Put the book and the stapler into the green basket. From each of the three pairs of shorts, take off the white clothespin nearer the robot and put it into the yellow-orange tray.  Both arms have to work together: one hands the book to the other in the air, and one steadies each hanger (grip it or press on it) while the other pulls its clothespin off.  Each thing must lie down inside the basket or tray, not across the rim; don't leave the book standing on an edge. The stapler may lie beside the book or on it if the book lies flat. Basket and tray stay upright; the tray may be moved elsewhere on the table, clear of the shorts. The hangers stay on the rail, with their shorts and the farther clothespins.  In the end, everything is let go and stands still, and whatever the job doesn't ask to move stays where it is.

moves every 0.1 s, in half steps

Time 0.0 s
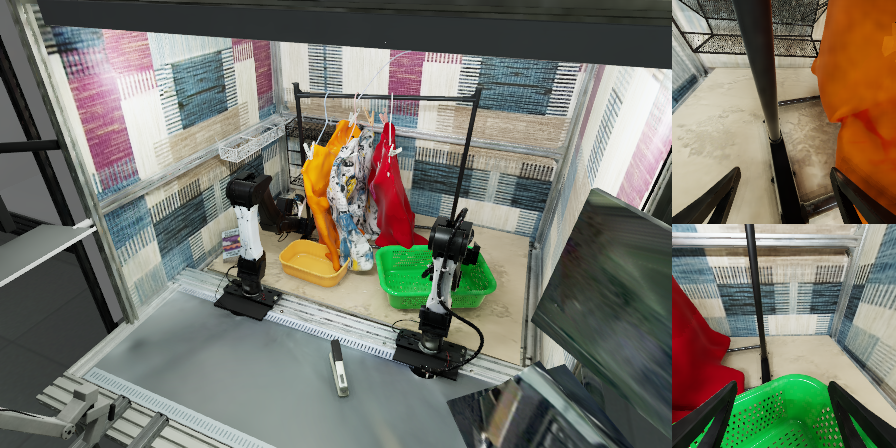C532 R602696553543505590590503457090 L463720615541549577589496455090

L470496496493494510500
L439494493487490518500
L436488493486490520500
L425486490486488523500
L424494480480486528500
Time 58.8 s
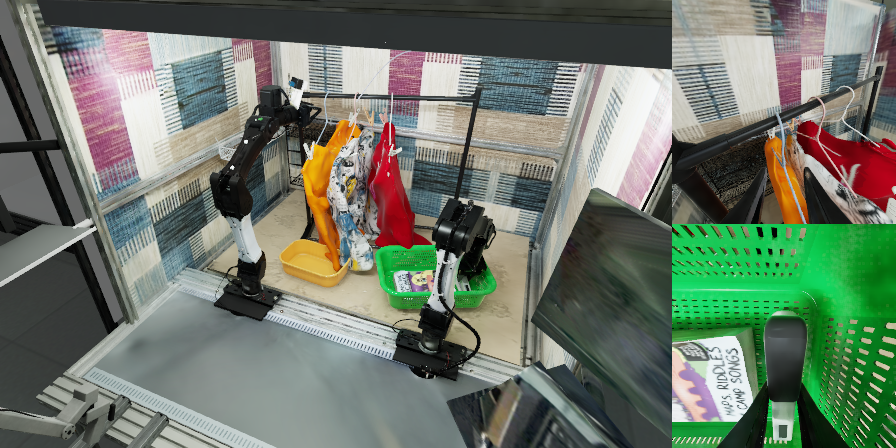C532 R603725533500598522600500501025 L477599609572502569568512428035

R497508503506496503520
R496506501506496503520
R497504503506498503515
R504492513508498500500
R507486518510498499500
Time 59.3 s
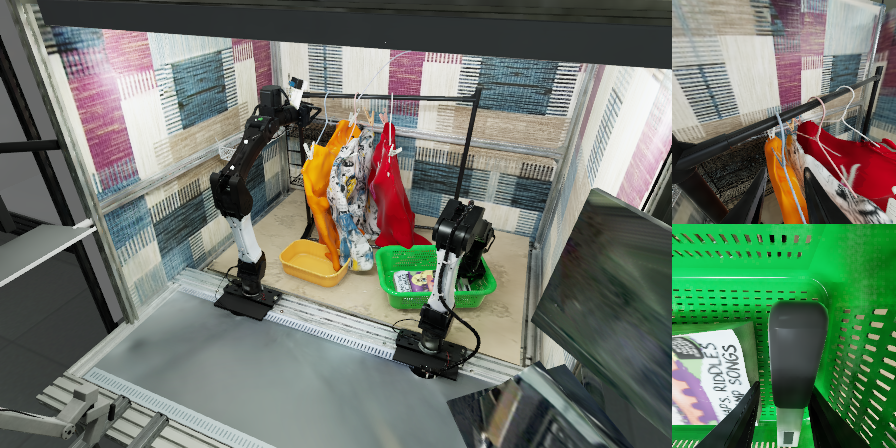C532 R602728531499598520600501502044 L477599609572502569568512428035

R506486517510498499500
R506486514508498500500
R504486513508498500500
R503488511507498501500
R503488511507498501500
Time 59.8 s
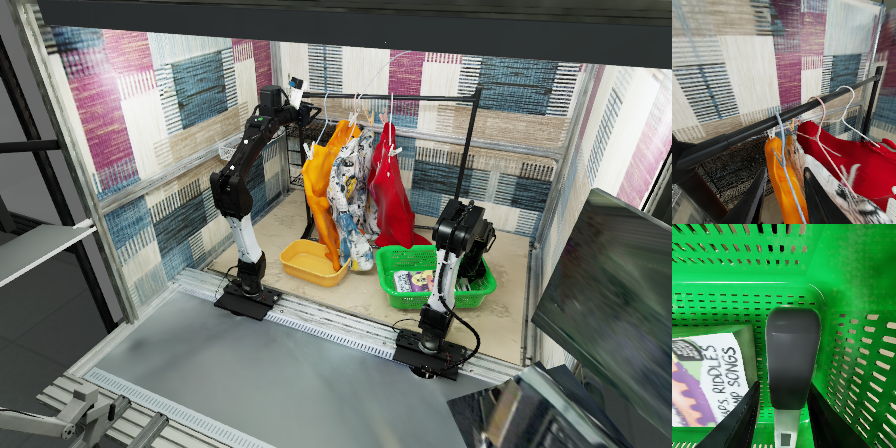C532 R602727532499598522600501502044 L477599609572502569568512428035

R501488510
R501492507
R500496503
hold
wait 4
R501468499 L506500508
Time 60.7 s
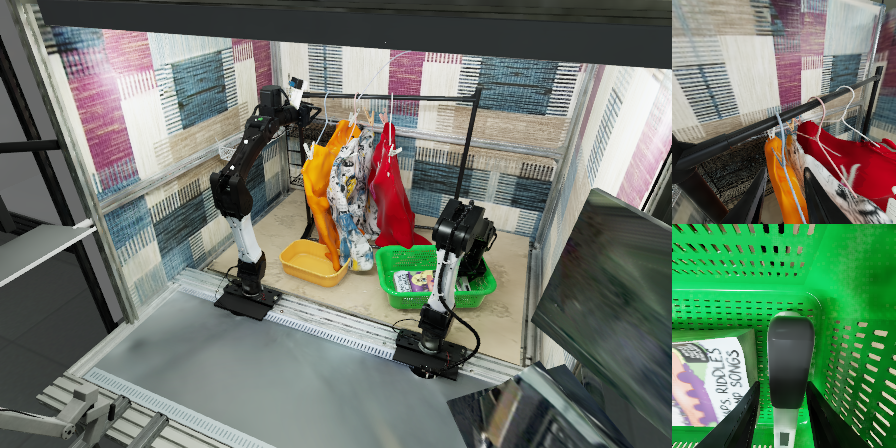C532 R602726533498597524600501503044 L477599609572502569568512428035

R501438499 L513500516
R500414497 L520500523
R494434492 L518498521
R479444484494500503500 L516492521
R466450483494500506500 L513486518
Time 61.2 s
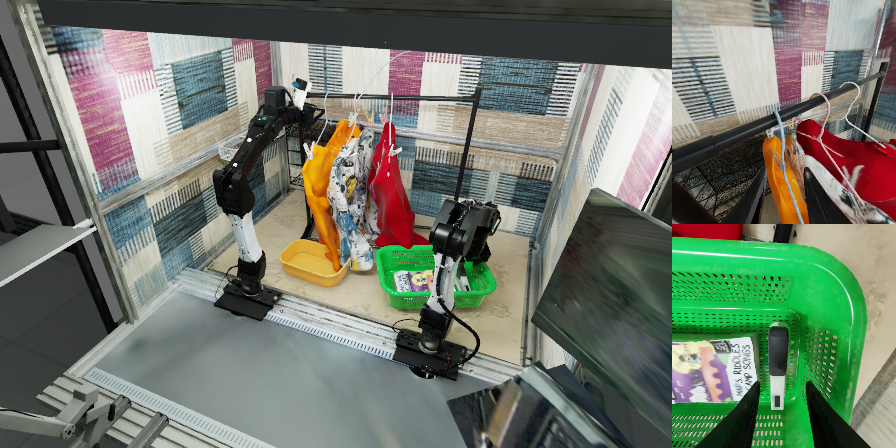C532 R604711535502596529600497503044 L480601613573504568568511427035

R462438490497502503500 L516482518
R449432503507502499500 L516486518
R434440510513502496500 L516490518
R425450510514504494500 L514490517
R448472504508508497500 L510488513
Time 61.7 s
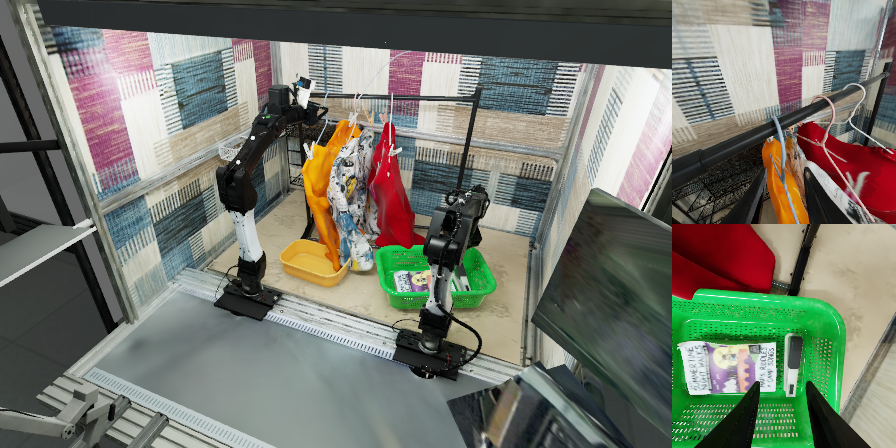C532 R594695539505591541600492506044 L483601616573503568568511427035

R451482502507510499500 L509486511
R451484502508510497500 L511486511
R436474504513506493500 L513488513
R452476506513508493500 L511490511
R459472507516510493500 L510492513
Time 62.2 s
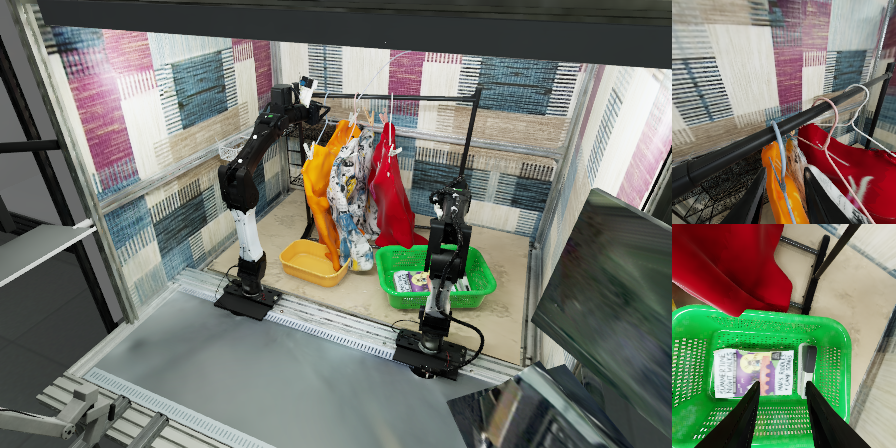C532 R582687540507586551599489506044 L485601617573503568568511427035

R459474507516510493500 L511490514
R445468507518508493500 L514488514
R460474506516508493500 L513490513
R465470507520510494505 L507490510504498499494
R463468509521512493505 L504490507504498499494
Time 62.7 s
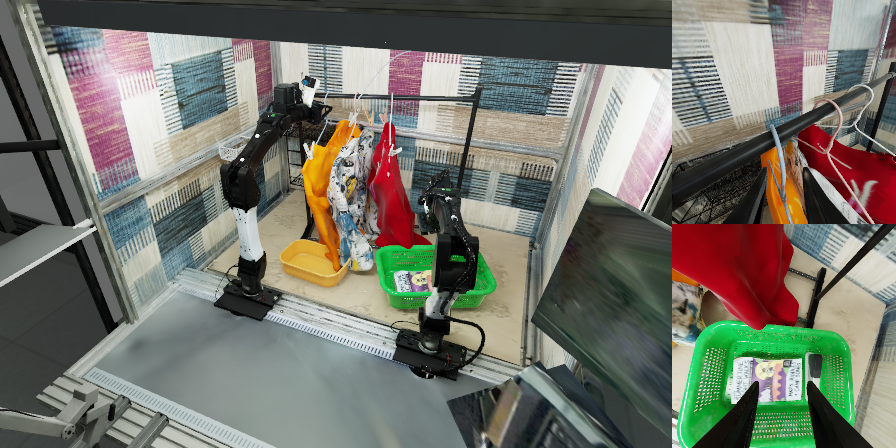C532 R570679540508579561599485507047 L486601619573503569568511427031

R448458513527508493500 L503488506504500499493
R465468513523510494500 L504490504
R472462514525512494500 L504490504503500500490
R469458517528512494500 L503492503501500499491
R452446520534508494500 L501496501501500499495
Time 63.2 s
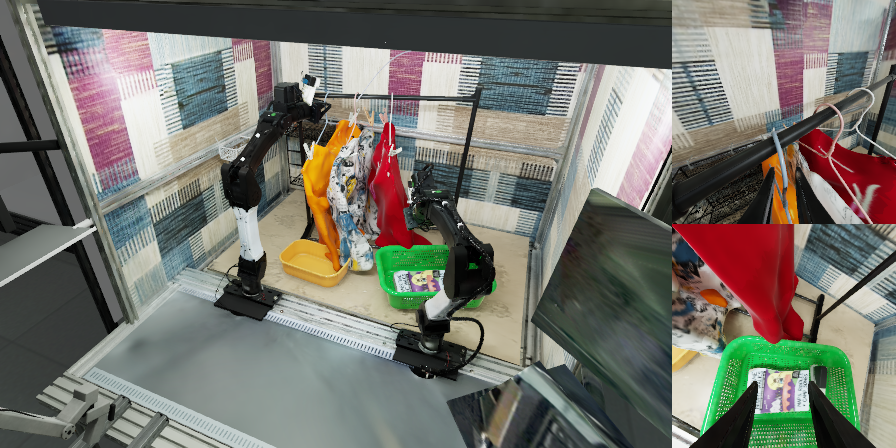C532 R559670541507568573598481508049 L487599620573502569568512428018

R451436521538508496500 L500500500500500500491
R455432526540512497500 L500500500500500500494
R456426530541514498500
R455420531544514501500 L500502500499500501495
R453416535545514503500 L500502500499500501494
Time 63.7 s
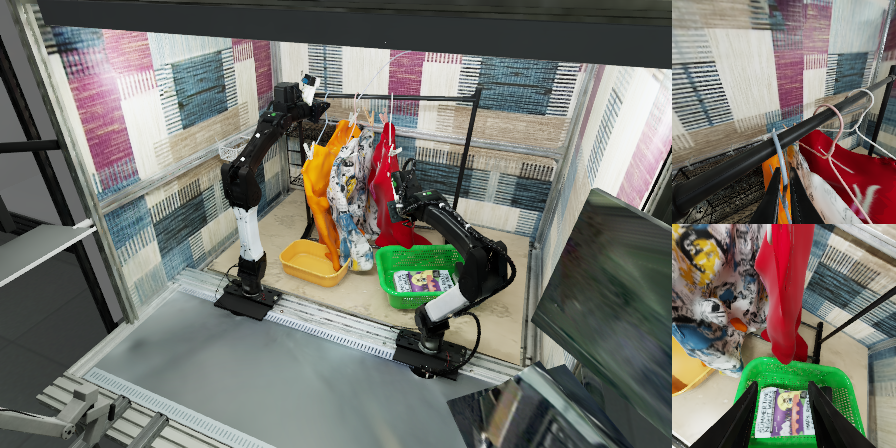C532 R545659542505552585597477508049 L487599620573501569568512428006

R449416537544514504500
R466434531535516504500
R463434531534516506505 L500502500500500500496
R458432528535516507505
R442424530538512507500
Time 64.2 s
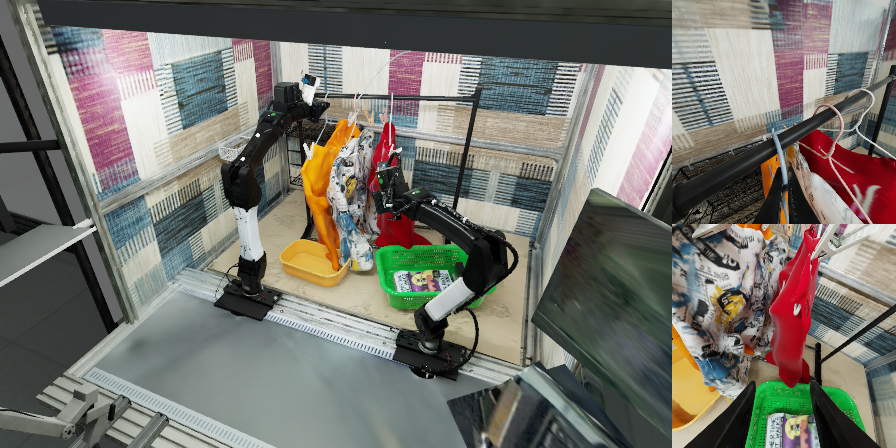C532 R534649546505536593597475504053 L487599620573501569568512428003

R455438526533512507500 L500502500500500500504
R456438524533514507500
R451434524533516507500
R435430526535514507500
R451444521528514506500
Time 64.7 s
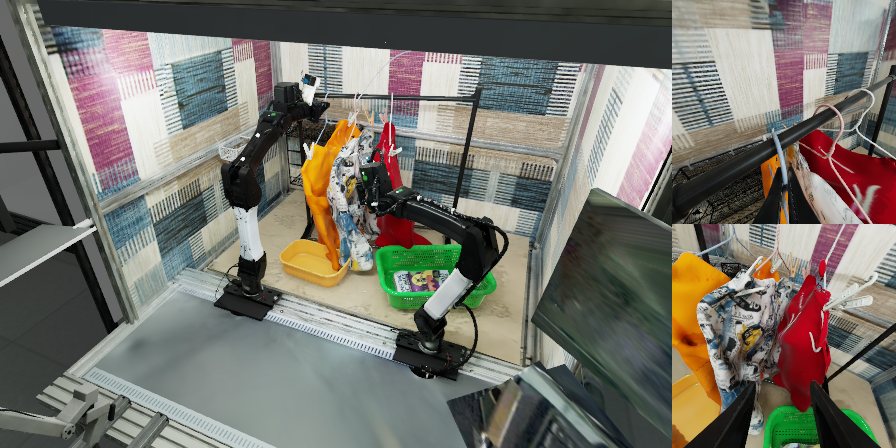C532 R522641550505520598597476500053 L487599620573501569568512428003

R451448519527514507500
R445444519528516508500
R428442521530514510500
R445456516523514508500
R445462516521514510500
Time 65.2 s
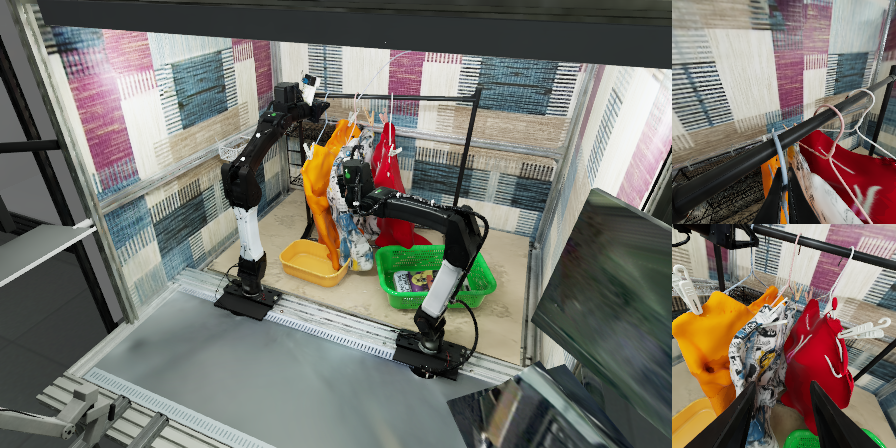C532 R509634554508508599597477494053 L487599620573501569568512428003

R442460516523514511500
R425458519524514513500
R439472513518512510500
R439478513518514510505
R439476516518514510505
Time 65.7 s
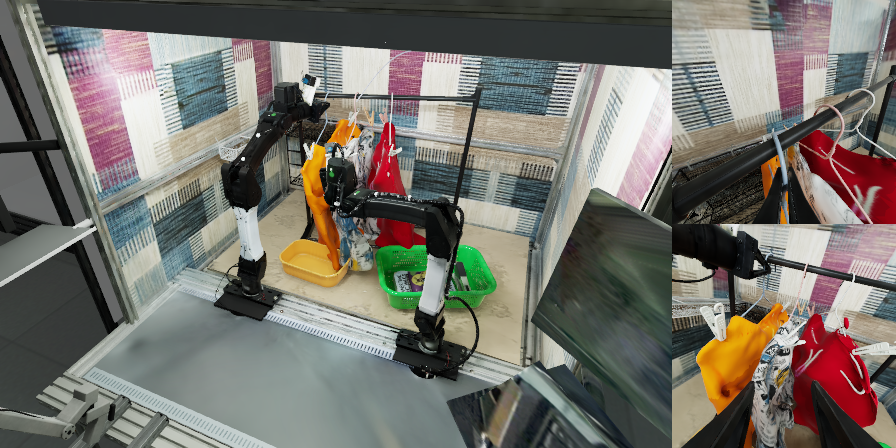C532 R496629558512497599597481488056 L487599620573501569568512428003

R424474520521514513500
R438488514516510510500
R438494514516510510500
R441494517517510511500
R435492520518510516500
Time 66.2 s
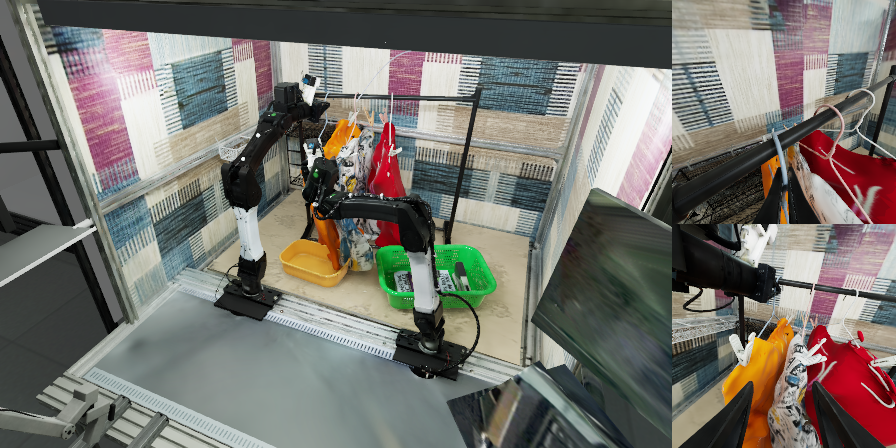C532 R483625563517486598597487481057 L487599620573501569568512428003

R442504516514508511500
R452510511514508508500
R463506509513506507500
R467506507511506508500
R469512506510504507500
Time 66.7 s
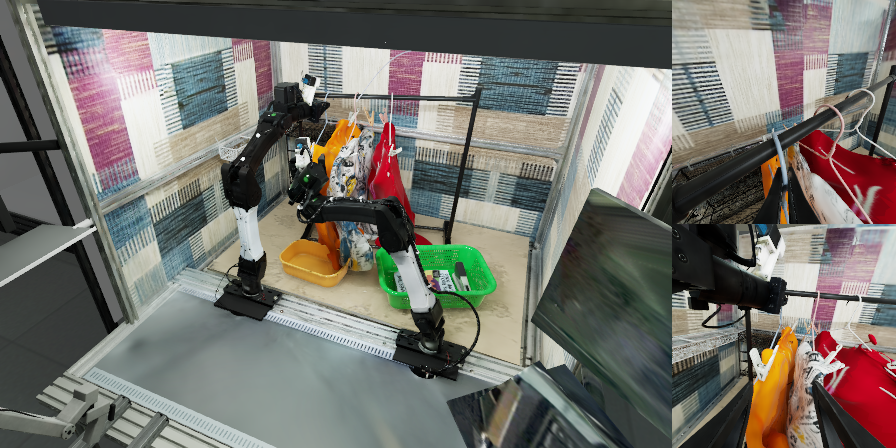C532 R476624567521478595597493477057 L487599620573501569568512428003

R469516506508504506500
R469520506506502503500
R467522507504502501500
R467522507506500500500
R467524507
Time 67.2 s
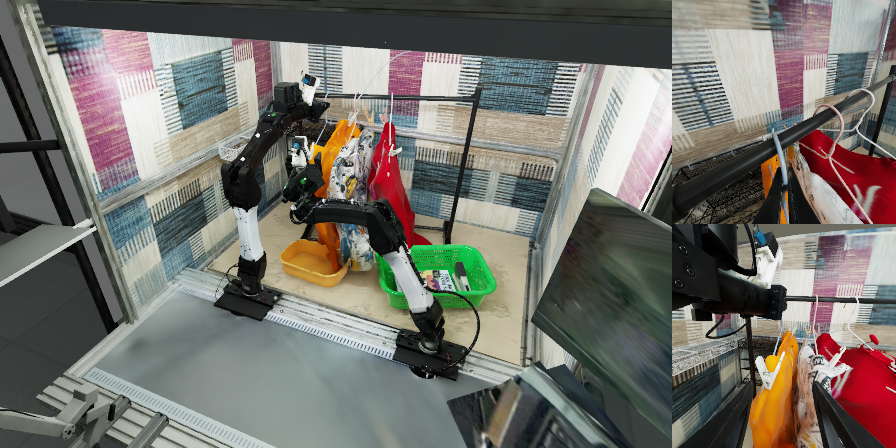C532 R473623569524474593597498475057 L487599620573501569568512428003

R469526506
R473526504
R475524503
R476526501
R476526501
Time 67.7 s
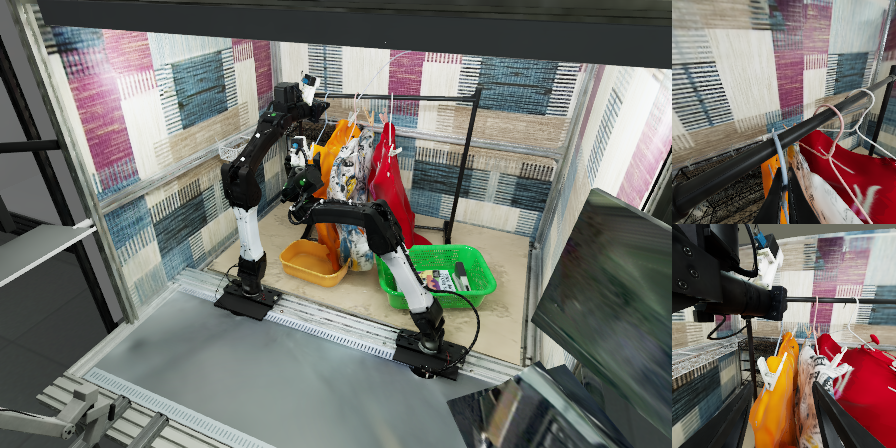C532 R473623569525473593597499474057 L487599620573501569568512428003

R475528503
R477526503
R482518501
R490506496
R497498494
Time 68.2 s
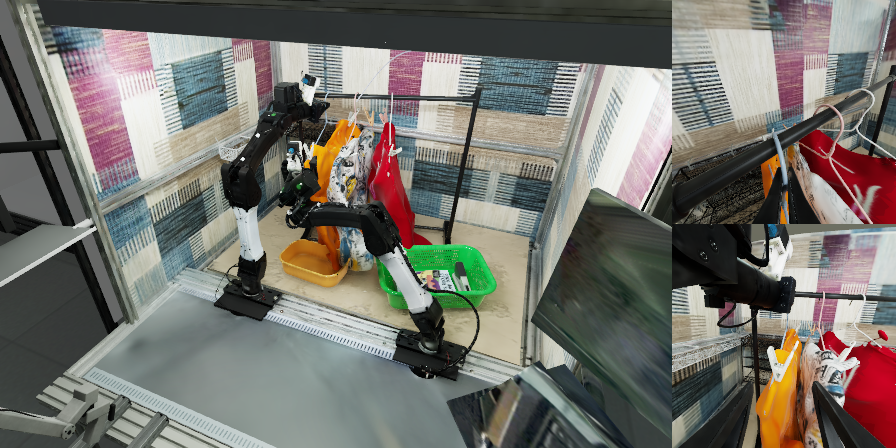C532 R470626569523473594597496475057 L487599620573501569568512428003

R500496497
R503496500
R504496501
R503498500
R503498500
R503498500
R503498500
R503496500
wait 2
R504492521501502504500
R506488540
R503492540
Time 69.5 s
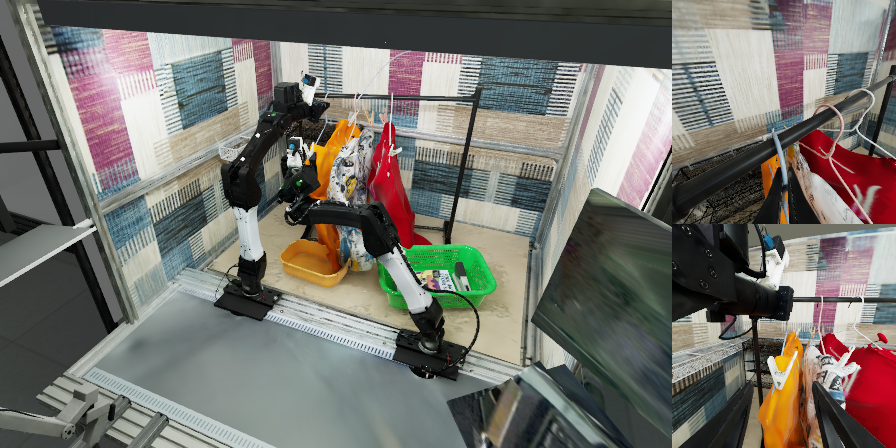C532 R470622570524472593597501476057 L487599620573501569568512428003

R500510548
R496520550496500493500
R493520547496500493500
R492518537496500496500
R493516533496500496500
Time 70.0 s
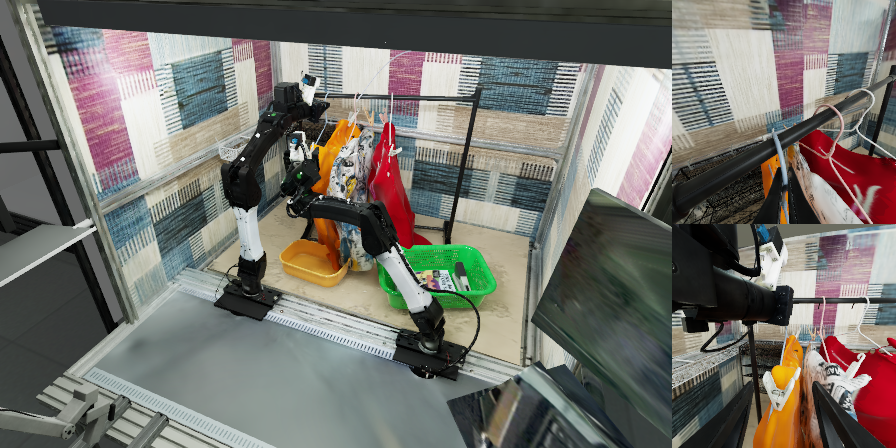C532 R472621576525472593597501475057 L487599620573501569568512428003

R493516530496498496500
R496516530496498496500
R499516533496500496500
R499516530
R496518527496500496495
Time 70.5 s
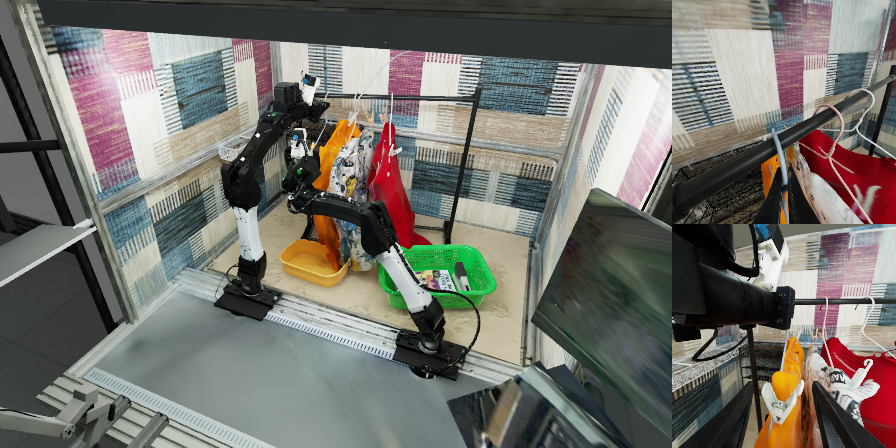C532 R472620579524472593597501475057 L487599620573501569568512428003

R494520525496500496495
R493522521496500496495
R496522518496500496495
R496522516496500496495
R496520516497500497495
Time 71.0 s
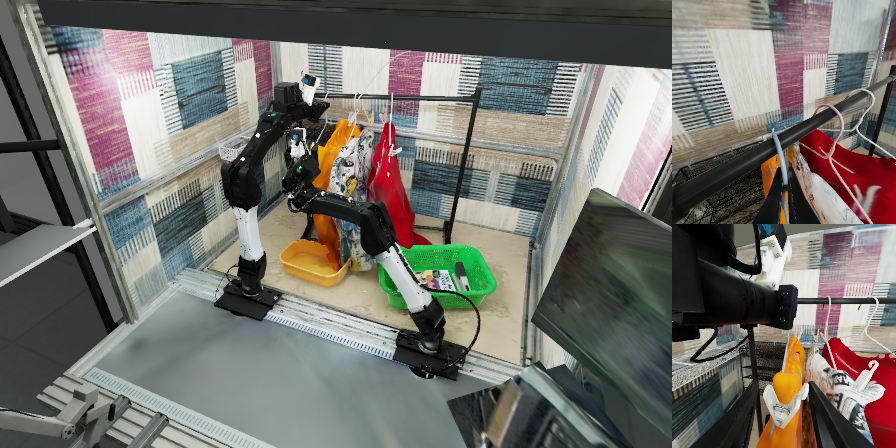C532 R472620580524472593597501476048 L487599620573501569568512428003

R497520514497502497495
R497520514497502497495
R499518513497502497495
R499512507497500497495
R500504503499500499495
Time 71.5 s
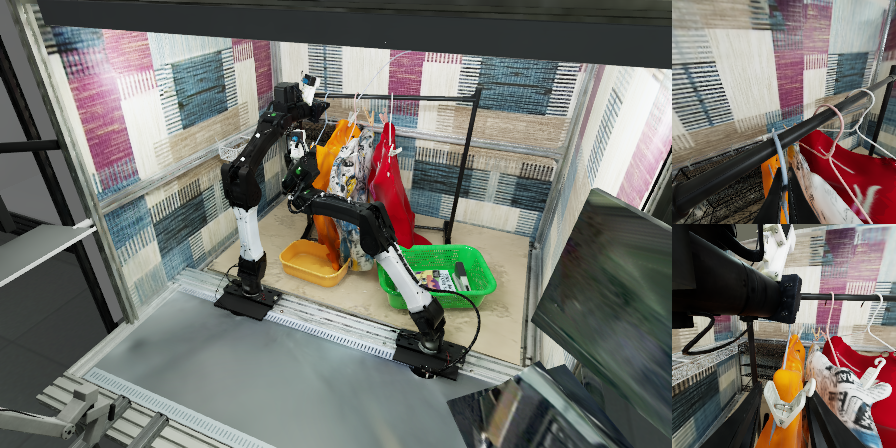C532 R472622582524473593597499475039 L487599620573501569568512428003

R500502500500500500495
R499500499500500500495
R499500499500500500495
R499502499500500500495
R500502500499500499495
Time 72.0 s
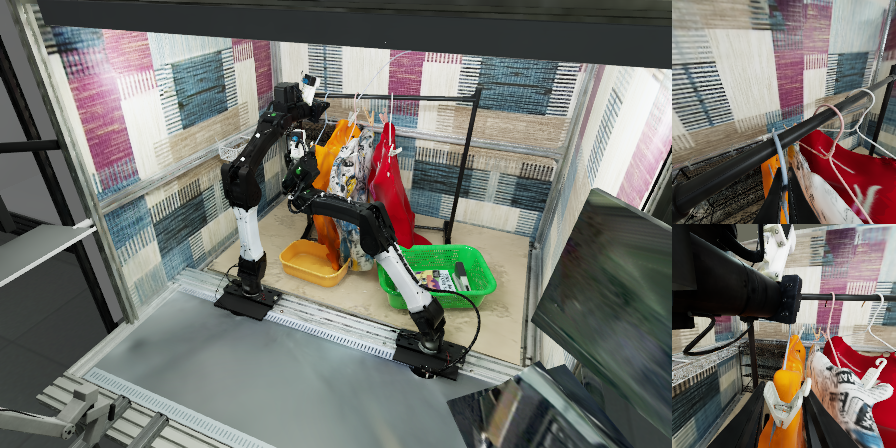C532 R471622582523473593597499475034 L487599620573501569568512428003

R500502500499500499495
R500502500499500499495
R501502499499502499508
hold
hold
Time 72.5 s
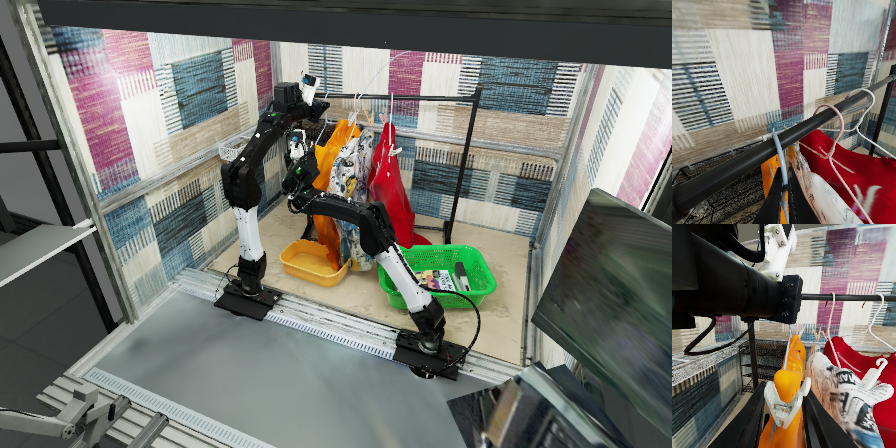C532 R471622582523473593597499476033 L487599620573501569568512428003

R504502501
hold
R499500484
R493498467
R493498459
R491494452
R490492448
R489490452
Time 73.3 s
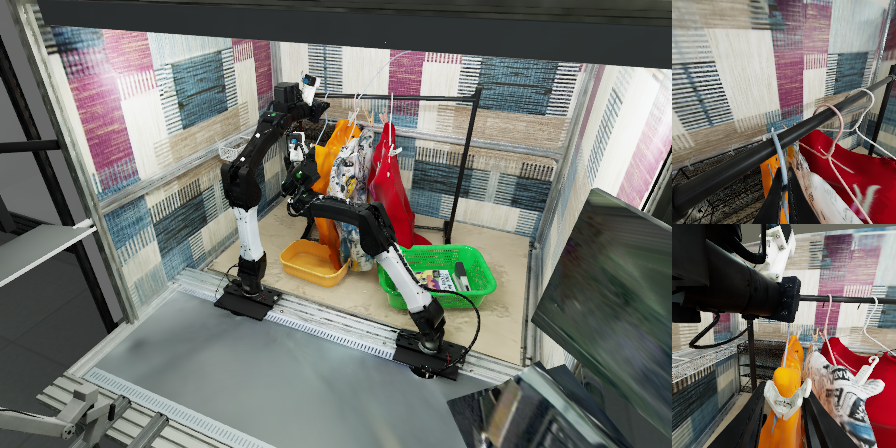C532 R471623580524471593597498474033 L487599619573501569568512428003

R489488452
R487488453
R493484456
R500478460503498506500
R506472463503498506500
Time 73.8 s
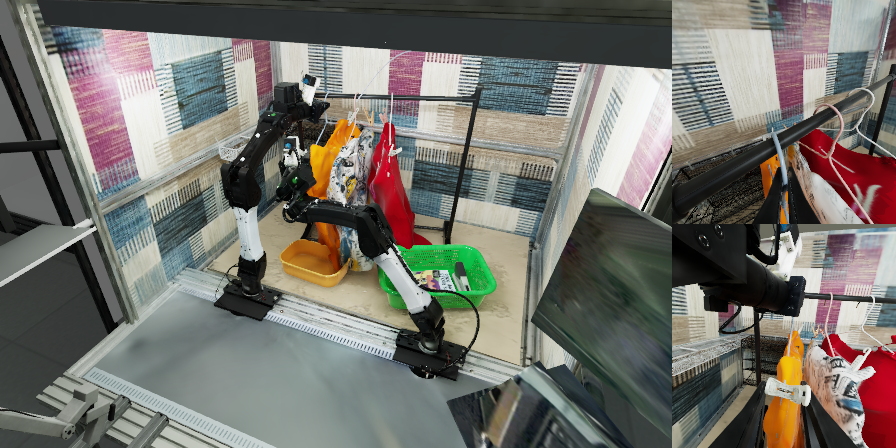C532 R467625575523473594597495475032 L487599619573501569568513428003

R510470467503500508500
R514468475503500508500
R516466479504500510500
R516464479506500508500
R514464480506498508500
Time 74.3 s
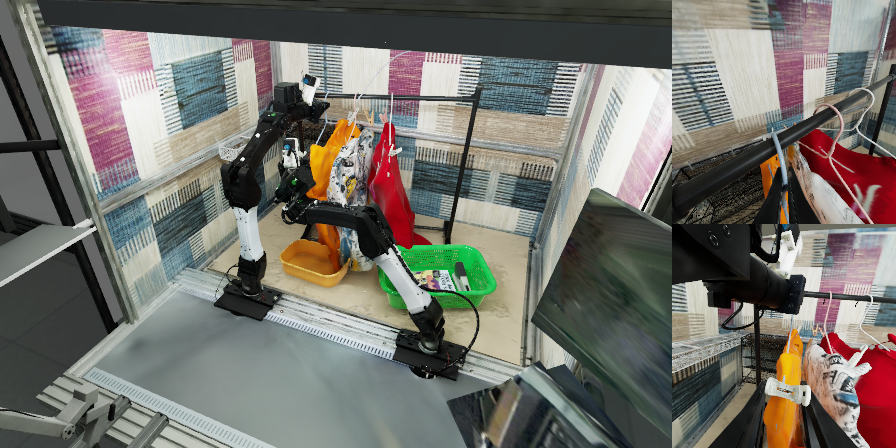C532 R467626573524474594596495474032 L487599619573501569568513428003

R514464480506498508500
R513466482506498508500
R510470484504498507500
R506482492
R501494499
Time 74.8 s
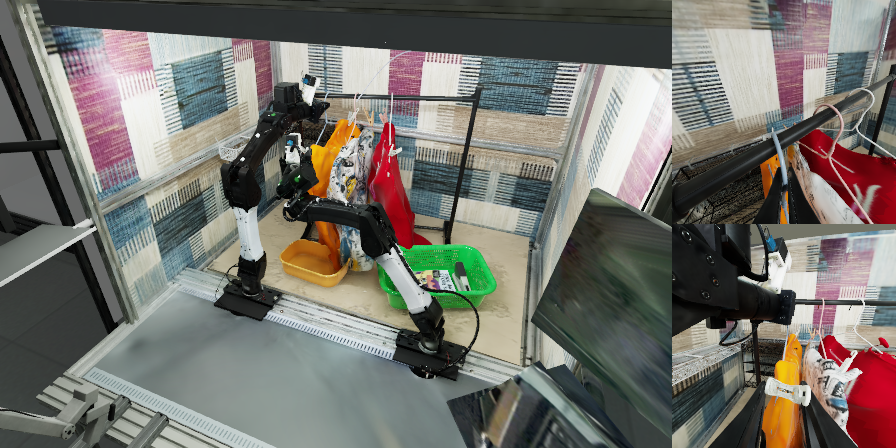C532 R469621571524473593597499475032 L487599619573501569568512428003

R497504503
R497504503
R497504503
R497504503
R497504503
R497504503
R497504503
R497504503
R497504503
R499494473 L501500501500500500514
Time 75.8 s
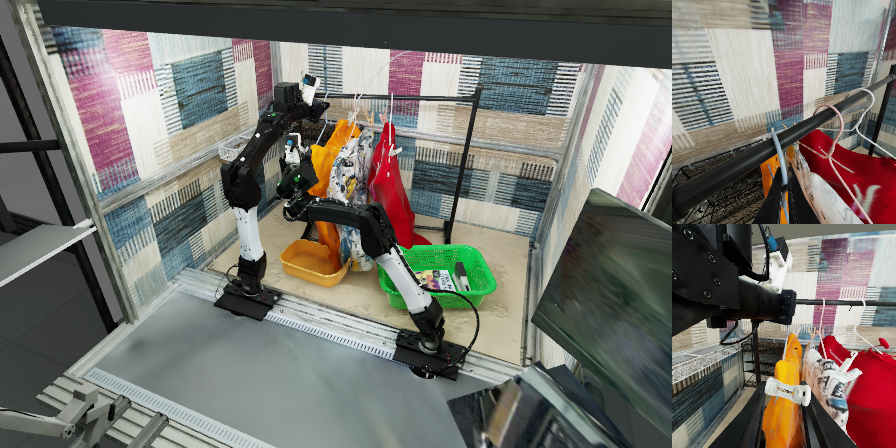C532 R469621571524473593597498475032 L487599619573502569568512428005

R500486446 L501500501500500500512
R503494426494496497500 L500498500500500500522
R513496417489492497500 L497488494504500499514
R528518429482488493500 L480480477506500497511
R537538446477486489500 L466478463508500497500
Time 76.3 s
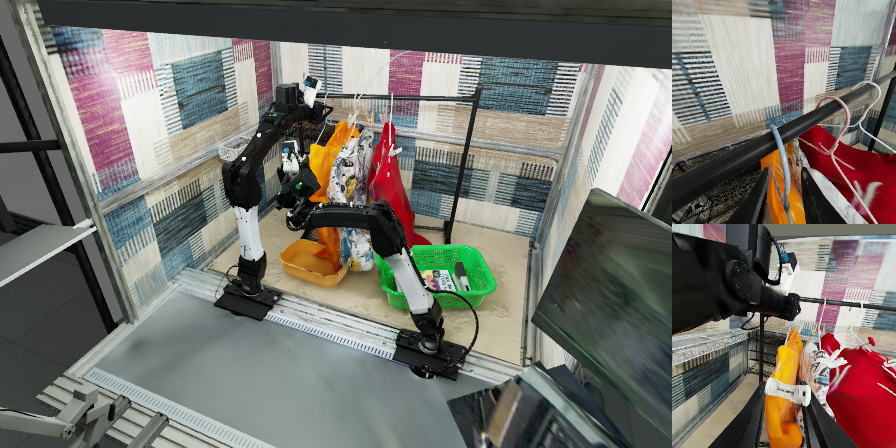C532 R468624558516479596598489481032 L487602620572505569568511428031

R530542470480488492500 L467478459508500497500
R510564484479486487500 L459470445508500497500
R491586492476484482500 L459466436508500497500
R486588494477484480500 L465476445506500497500
R479584499477480480500 L490480434
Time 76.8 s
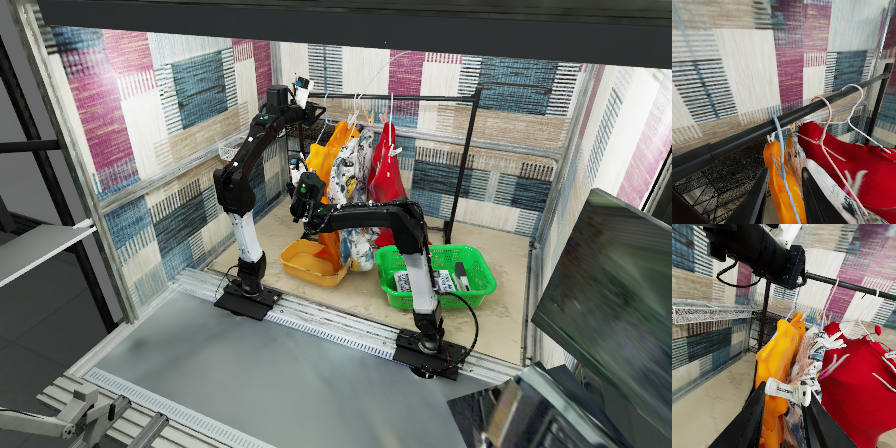C532 R472635555507491599596475491032 L481599612571503570569512429031

R477580500476478482500 L514482426501498499500
R482574501477480483500 L524488428
R484576504476482485500 L541490453500492500500
R486576509476484485500 L548492486499484499500
R486580511475486486500 L565496505499482499500
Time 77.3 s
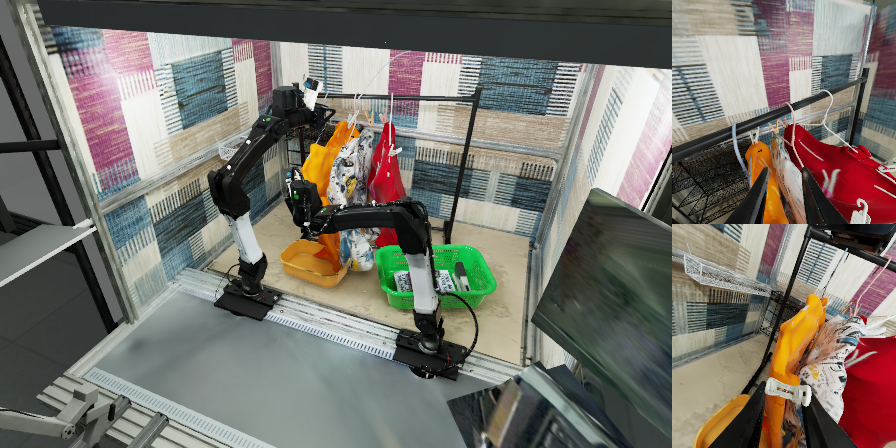C532 R468649554495506600592462507032 L491598601573503568568511427031

R490560507482490490500 L545494514500482497500
R490566513479490490500 L540494528501478496500
R487576518473490487500 L543486534504474493500
R486580520473490487500 L543476534507474490500
R482588524469490486500 L530476521507482490500
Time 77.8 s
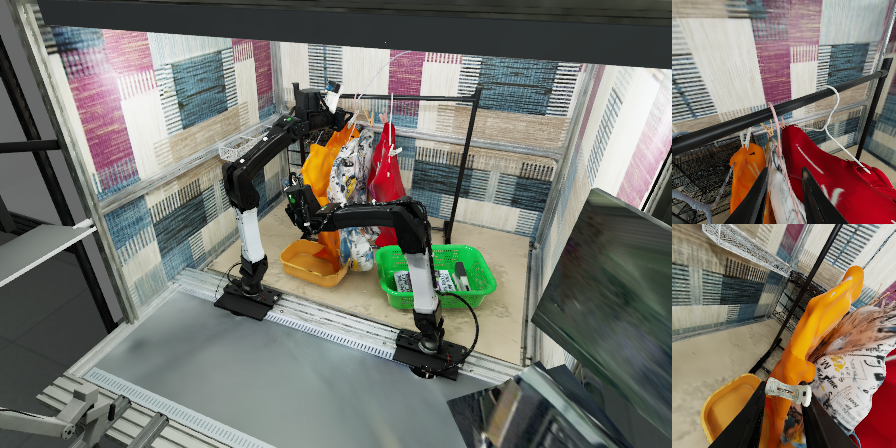C532 R466660555488522597587455521032 L505603605566507575574511433031

R476600524466490483500 L500472514507486490500
R479592521470492485500 L483460503508490489500
R480596520467492485500 L483456497510494487500
R482600518465492485500 L484458496510496490500
R483584520470494487500 L486462494508498491500
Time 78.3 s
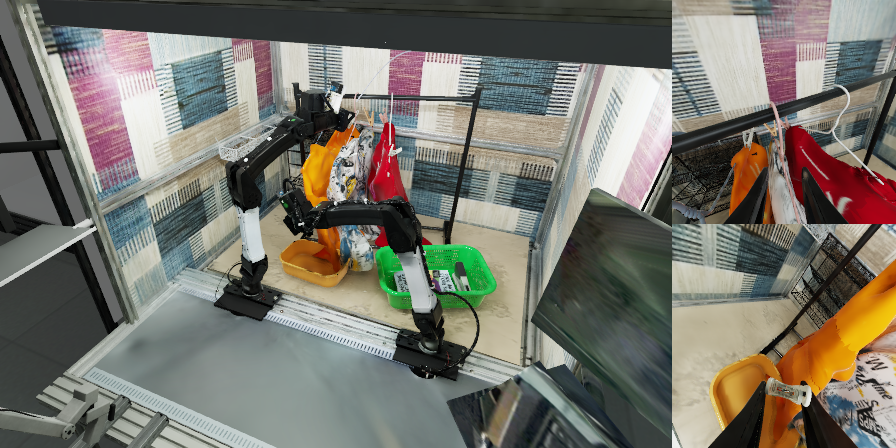C532 R462676558485542590579451536032 L505602607563506578577511437031

R486592520467496485500 L489466494507498493500
R487598521463494483500 L492476494506500494500
R487584518469496486500 L496488496
R493594518465496485500 L497496497
R496600518462494482500 L499500496
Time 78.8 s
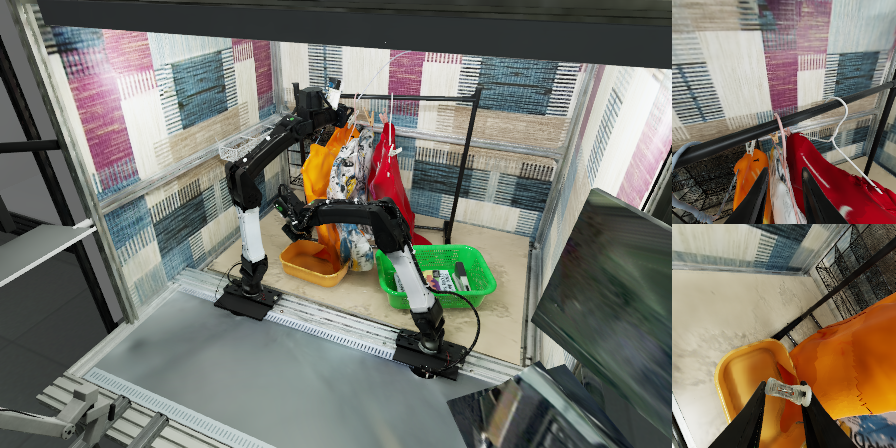C532 R460690560487561578572452549032 L504598607562502578578510438031

R494584517469496486500 L497500497
R501594518465494482500 L497502497
R506600517462494479500 L500504497
R501580516469494483500 L501506499
R514590517463492480500 L504508501
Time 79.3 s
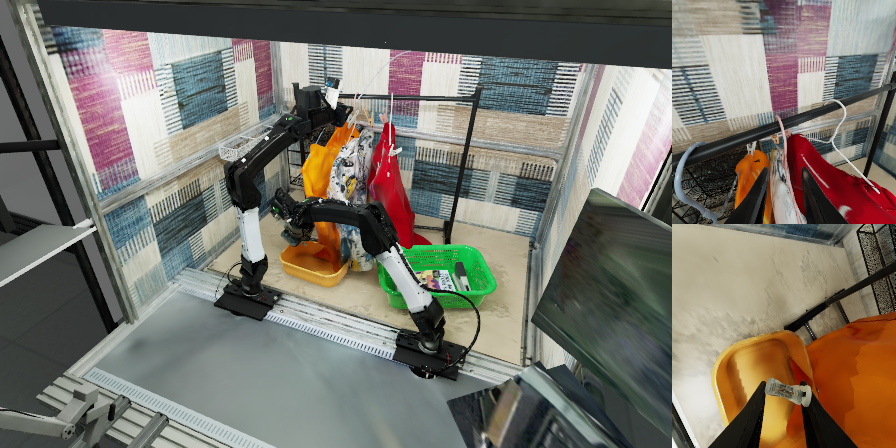C532 R459703564490576564566457561032 L504597606562500578578510438031

R523596514459490476500 L503510503
R523602517460488477500 L503510503
R530610513463490477500 L503510503
R528594500470492482500 L503508503
R516578499482494487500 L504506501
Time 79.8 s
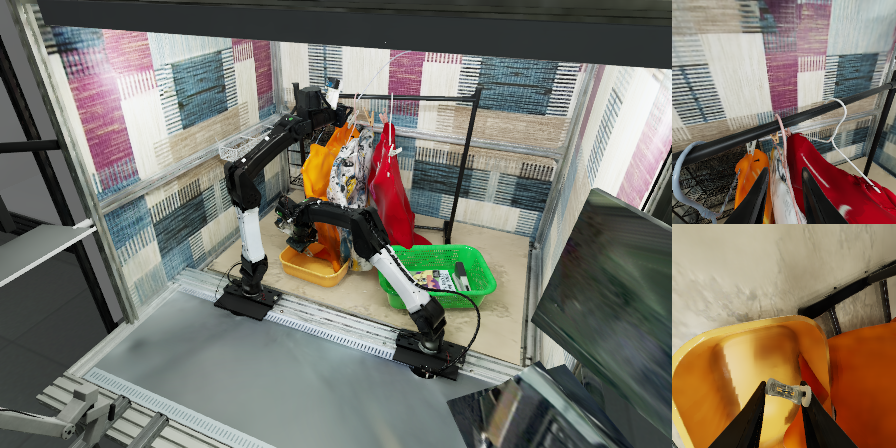C532 R464717567496588547560465572032 L504598606562501578578510438031

R507564501490496493500 L503506500
R500560503496496496500 L504506501
R500566503496498496500 L501506501
R500560506
R496550510
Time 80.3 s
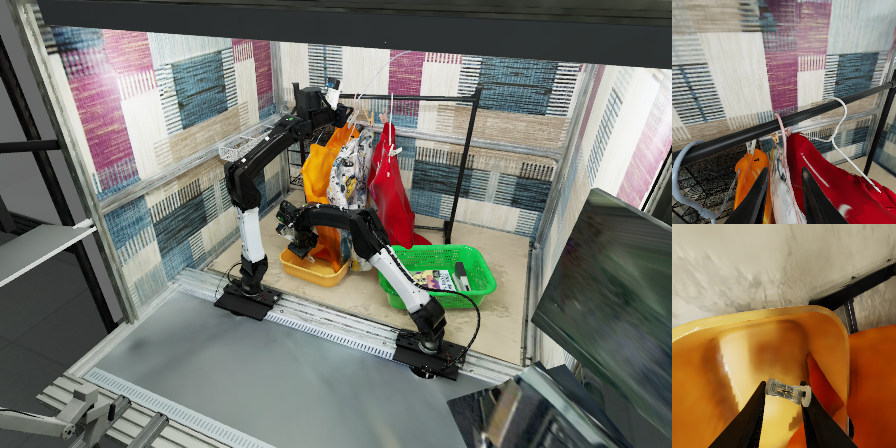C532 R464723566497590544559466574032 L504598606562501578578510438031

R494552511
R493554510
R493558510
R494556508
R494544508500498497516
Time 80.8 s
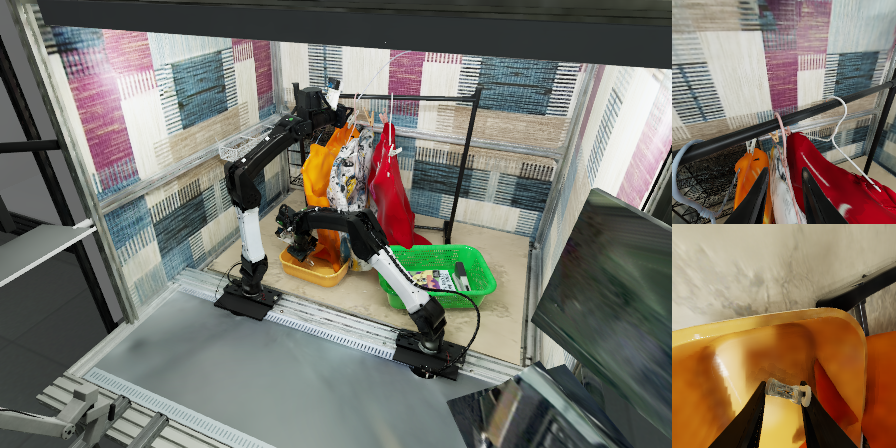C532 R463727567497590543558466574036 L504598606562502578578510438031

R494532508501498499516
R496530507501500499509
R497530506
R499532504
R501530504
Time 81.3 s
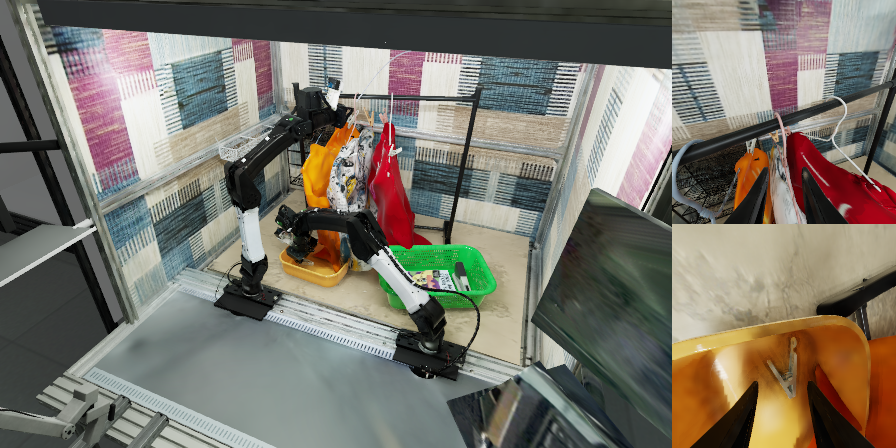C532 R462728567496590544559466574048 L504598606562502578578510438031

R504524501
R504514501
R503502503
R501498504
R501498501
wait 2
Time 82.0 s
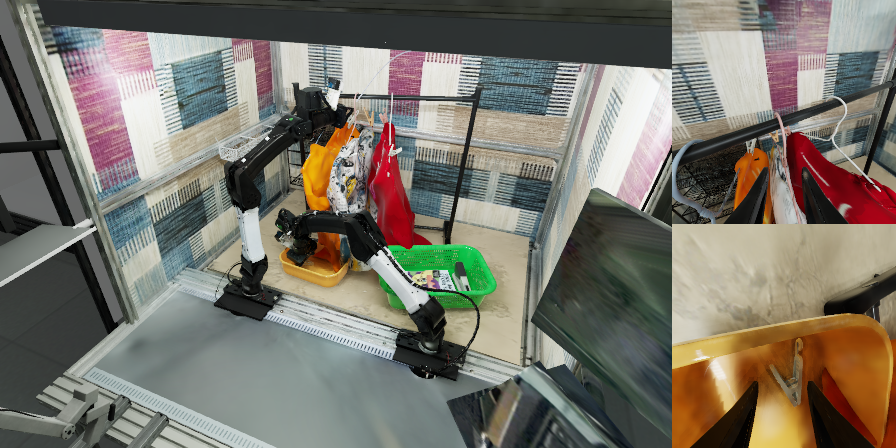C532 R463731567497590544558466574048 L504599606562502578578510438031

hold
hold
R501468499 L507500510
R500438497499498501500 L513498518
R500412494 L518498524
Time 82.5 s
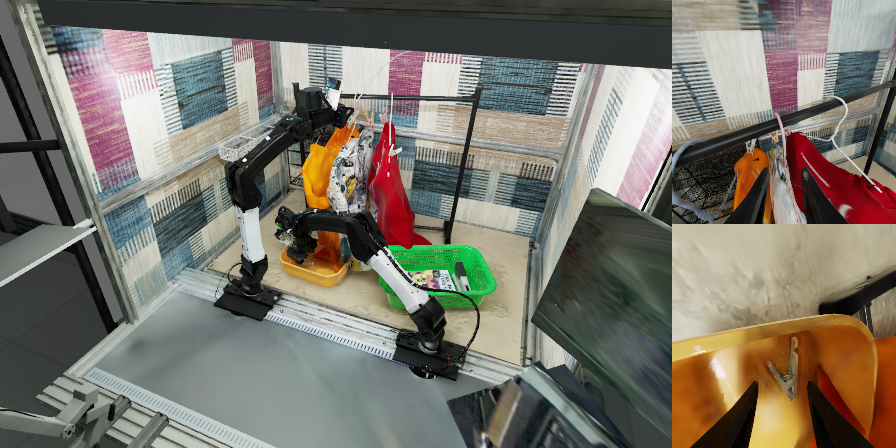C532 R462727568497590544558466574048 L505599607562502578578510438031

R494406475490496510500 L523498528
R496416448480494517500 L521496530
R498438439476494516500 L513492524
R497420429476496524500 L510490521
R493398425477498534500 L509490517
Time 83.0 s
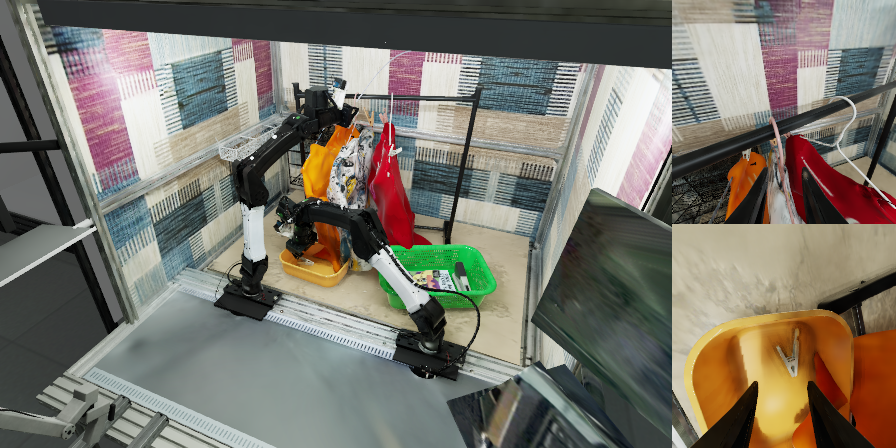C532 R462718562491593536558476578048 L509600611563503578577510437031

R493394422477500537500 L510490518
R496384428482504541500 L510492518
R500386432485506541500 L510494521
R504388434485508541500 L510494521
R496408453489506534500 L507494516
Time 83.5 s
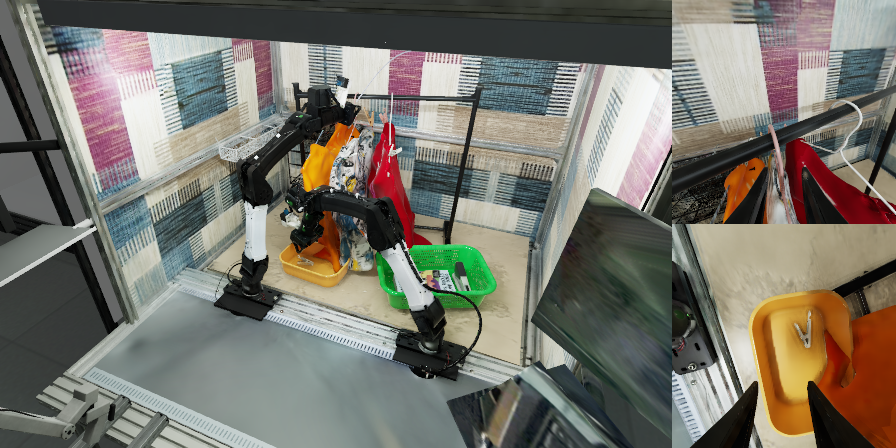C532 R465703551476593527563494577048 L511599614563502578577510438031

R503404466493512535500 L507496516
R513402473494518534500 L509496517
R528394472494524534500 L510494521
R532376482502530535500 L507496518501500499494
R540372491506534537500 L504498513500500500494
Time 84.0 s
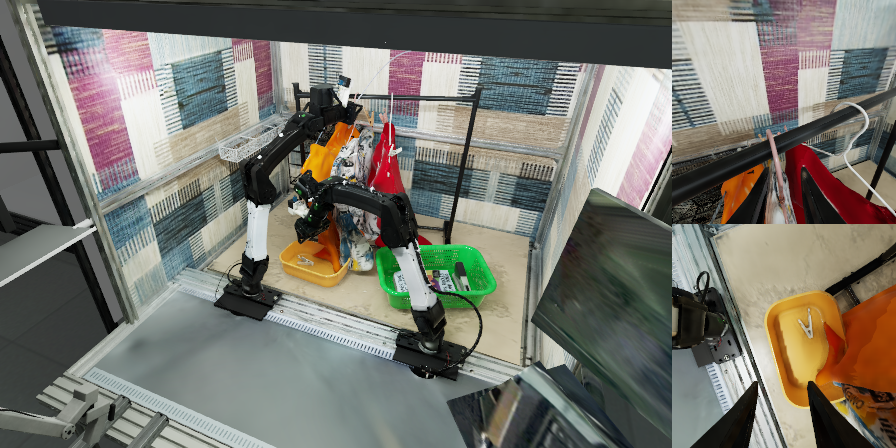C532 R469690546467590529571504570048 L512599616563502578577510437028

R535390498506532531500 L500496508
R538398507509536528505 L499492507501500499491
R541402513510540527505 L500494508501500499494
R537418511510534521500 L501496507501500499495
R542408514513538524500 L501496507501500499491
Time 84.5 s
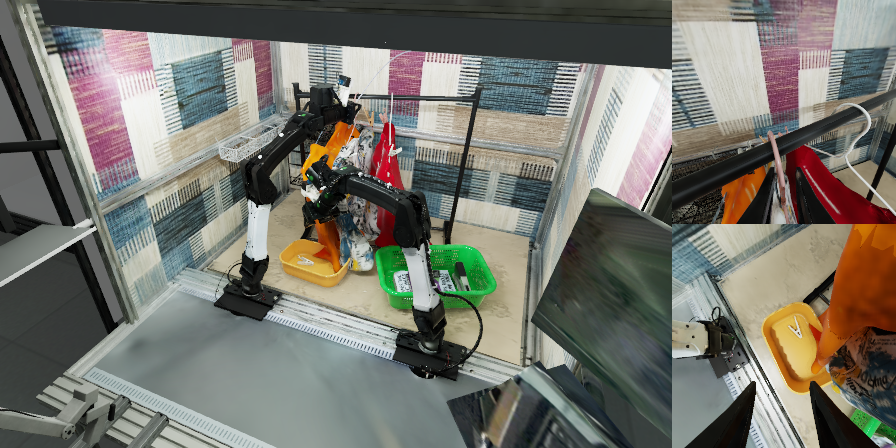C532 R475676547463584540583511555052 L512599616563502578577510438016

R547400518517542525500 L501498504500500500494
R538414515514534523500 L500496503
R542406517517538525500 L500498500500500500494
R544400521518542527500 L499502499500500500494
R547388524523546531500 L500502500500500500495
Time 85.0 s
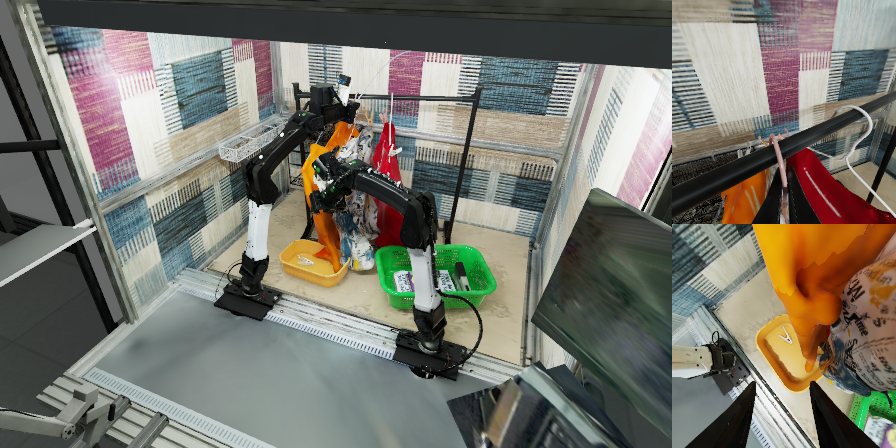C532 R481666550467578553592514537052 L512598617563502578577510437004

R550376524526550534500
R550368524528552537500
R550366524530552538500
R548372520530550541500 L500502500500500500504
R548376520530550541500
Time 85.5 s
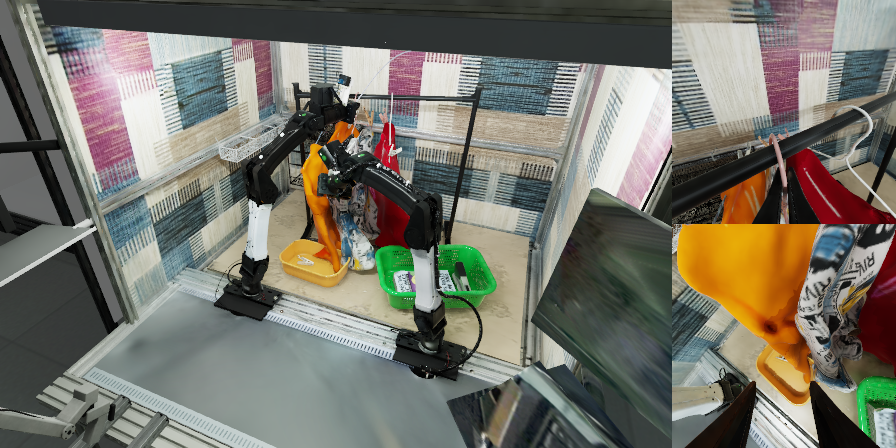C532 R488652556475566570596524513052 L513598617563501578577510437003

R545378517528550542505
R541376515530548544505
R537384517530546544500
R534398517527546544500
R534408523527546544500
